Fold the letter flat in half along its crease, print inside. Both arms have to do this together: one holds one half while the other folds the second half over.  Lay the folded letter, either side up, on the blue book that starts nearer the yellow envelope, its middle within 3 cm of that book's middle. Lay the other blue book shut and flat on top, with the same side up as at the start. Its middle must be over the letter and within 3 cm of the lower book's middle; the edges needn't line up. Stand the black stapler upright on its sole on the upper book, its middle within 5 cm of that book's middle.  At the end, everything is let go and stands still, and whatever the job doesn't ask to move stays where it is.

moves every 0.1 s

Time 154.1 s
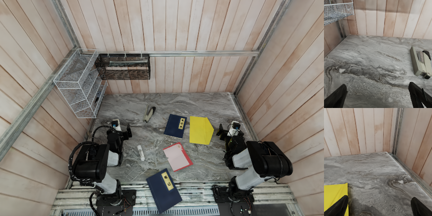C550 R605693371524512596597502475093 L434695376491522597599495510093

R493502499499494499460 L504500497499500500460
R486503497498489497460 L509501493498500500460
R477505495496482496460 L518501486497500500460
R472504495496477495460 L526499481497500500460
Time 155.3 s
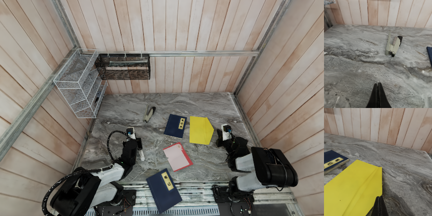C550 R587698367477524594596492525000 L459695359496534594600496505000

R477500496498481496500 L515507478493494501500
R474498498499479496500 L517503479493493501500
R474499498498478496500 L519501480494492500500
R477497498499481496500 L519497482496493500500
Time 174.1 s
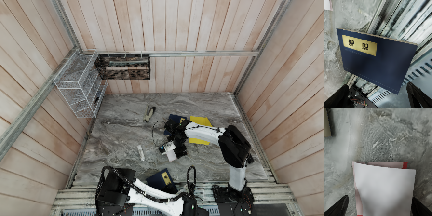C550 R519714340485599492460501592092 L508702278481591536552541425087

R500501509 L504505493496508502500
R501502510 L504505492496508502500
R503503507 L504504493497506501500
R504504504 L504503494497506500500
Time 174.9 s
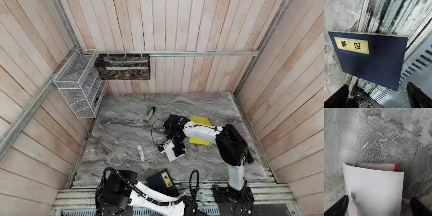C550 R517715343484598493461500592092 L508704275480592535541540418087

R506506499 L504502498
R507505499 L503501499
R507505499 L503502499
R507505498 L503501499
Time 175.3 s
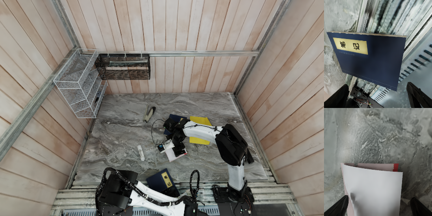C550 R517715343484598493461500592092 L508704275481592534540539417087

R507505498 L502501500
R505504497
R503502498
hold
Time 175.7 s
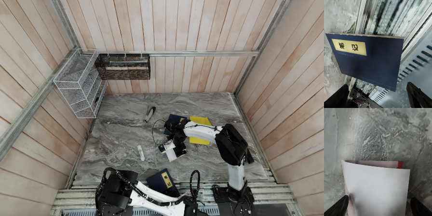C550 R519716343485599492460501592092 L509704274481592534540539417087

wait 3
R500493503
R500487506500499500500
R496481515
R490475523
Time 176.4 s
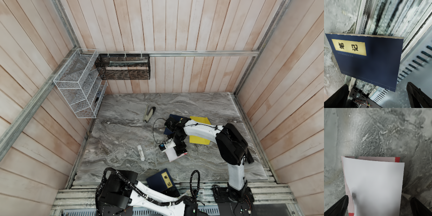C550 R518714346485599492460501592092 L509704274482592534540539417087

R486475527
R488478525
R493493516
R497506509497499499500
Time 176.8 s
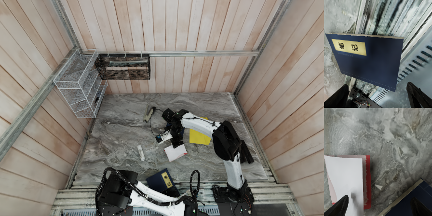C550 R514709354484599494460499592092 L509704274482592534540539417087

R500516502497499498500
R498519502
R496516502
R496513502
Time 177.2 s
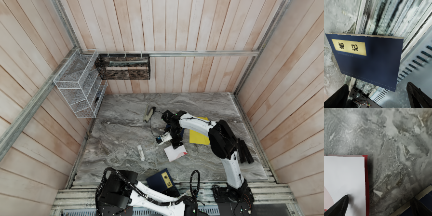C550 R515714355486599492459502591092 L509704274482592534540539417087

R497511501
R497511501
R498508500
R498505500
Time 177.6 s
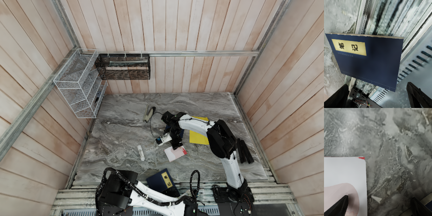C550 R514717355486599492459502591092 L509704274482592534540539417087

R499496498
R499488497
R502485491
R505483485
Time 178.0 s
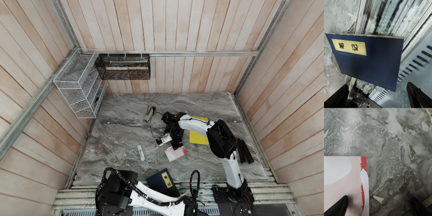C550 R515717354487599491459503591092 L509704274481592534540539417087

R507485479
R509485478
R504486481502501503500
R499489485503500504500
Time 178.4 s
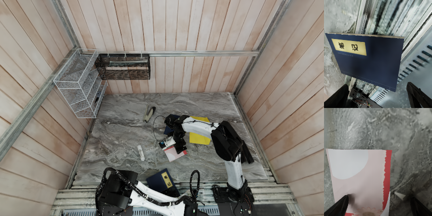C550 R520717348489599489459505591092 L509704274481592534540539417087

R496490488503500504500
R496490490503501504500
R496490491502501504500
R497491490502501503500
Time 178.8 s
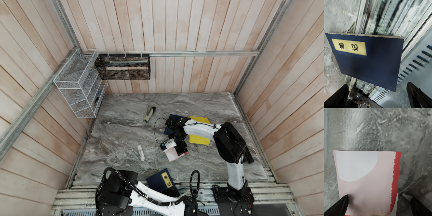C550 R521718346487599491459503591092 L509704274481592534540539417087

R497492489
R497494488
R497494490
R497493492
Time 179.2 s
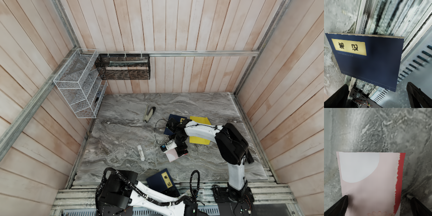C550 R521718344486599492460502591092 L509704274481592534540539417087

R497493493
R497493493
R497493493
R497493493
R497493494
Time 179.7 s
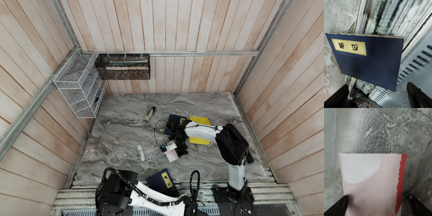C550 R521718343486599492460502591092 L509704274481592534540539417087

R498494497
R499494500
R499496501
R499498501
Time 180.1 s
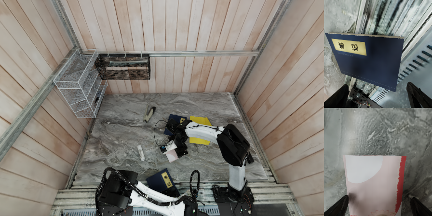C550 R521716342485599492460501592092 L509704274481592534540539417087

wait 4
R500500499
R501500496
R502500494
R501500494
R499500496
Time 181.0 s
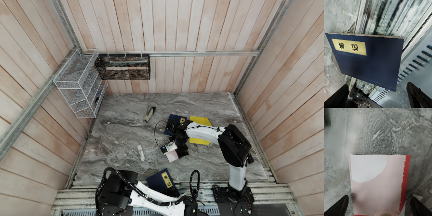C550 R521716341485599491460502592092 L509704274481592534540539417087

R498501498
R499501499
R499501499
hold
hold
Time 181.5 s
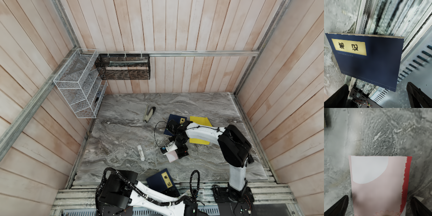C550 R521716340485599492460502592092 L509704274481592534540539417087

hold
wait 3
R500503500
R500505500
R500507500
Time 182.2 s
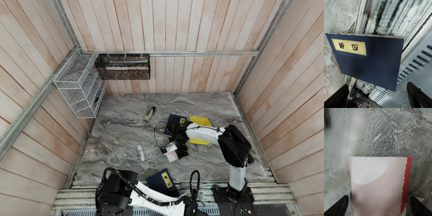C550 R521717340485599492460502592092 L509704274481592534540539417087

R500509501
R500511501
R500512501
R501511500
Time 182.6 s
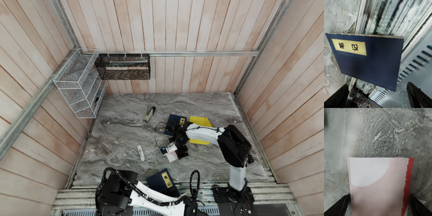C550 R521718340484598492460501592092 L509704274481592534540539417087

R501510500
R501509500499500499495
R501509500499500499495
R501509500499500499495
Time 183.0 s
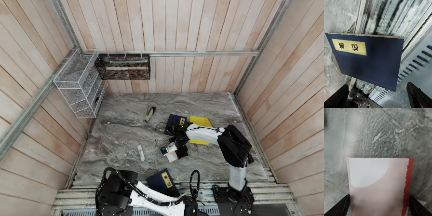C550 R521718340484598492460500592088 L509704274481592534540539417087

R501509500499500498495
R501508500499500498495
R502508500499500498495
R502508500499500498495
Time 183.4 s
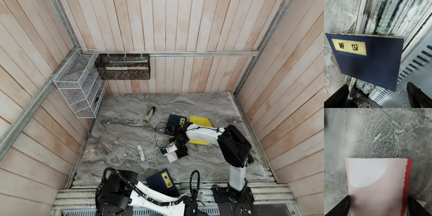C550 R521718340484598492460500592085 L509704274481592534540539417087

R502508500499500498495
R502506500499500498508
R501504500
R501502500
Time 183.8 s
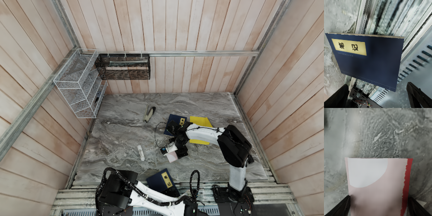C550 R521718340484598492460500592085 L509704274481592534540539417087

R501500500
R501497500
R501494501
R500485501
R500476502
R499469502
R500465502
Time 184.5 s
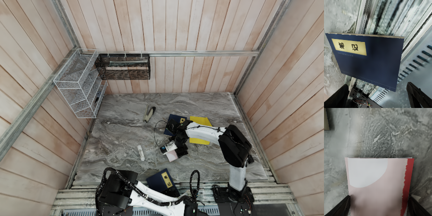C550 R521715340485598491460502592085 L509704274481592534540539417087

R501471500
R502477500
R501481500
R500481501
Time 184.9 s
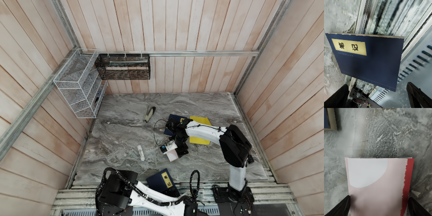C550 R521713340487599489460505591085 L509704274481592534540539417087

R499481503503500502500
R498481503503500502500
R498483504503500503500
R498489503
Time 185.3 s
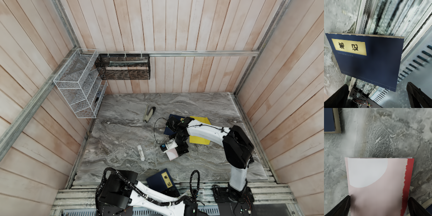C550 R521708340485598492460502592085 L509704274481592534540539417087

R500497501
hold
R500502501
R500502501
R500502501
R500502501
R500502501
R500502501
R500502501
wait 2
R501501510500504499500
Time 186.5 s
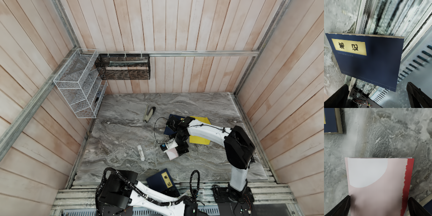C550 R521707341484598492460501592085 L509704274481592534540539417087

R502501519500508499500
R503500532500513499500
R506502540499518499500
R508504537498518498500
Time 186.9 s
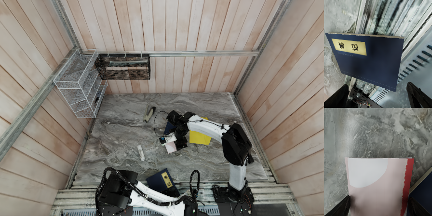C550 R520706351482598496470498596085 L509704274481592534540539417087

R508504536498519498500
R508505536497519498500
R507505534497518498500
R508507536497519498500
